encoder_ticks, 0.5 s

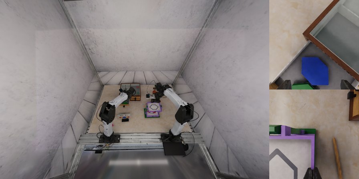R joints 18 103 95 -76 -24 -72, 318 -135 184, -2 41 -91, 100 2 -2, 4. L joints -30 109 89 -56 -33 -66, 401 184 140, 45 38 -81, 65 -76 1, 69. Camera -117 59 902, 65 -1 -76, -1 -100 0
2253,3219,3134,1179,1780,1224,4,1709,3292,3059,1411,1672,1293,69

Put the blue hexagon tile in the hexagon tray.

2253,3229,2957,1366,1784,1224,0,1723,3315,2996,1503,1675,1313,69
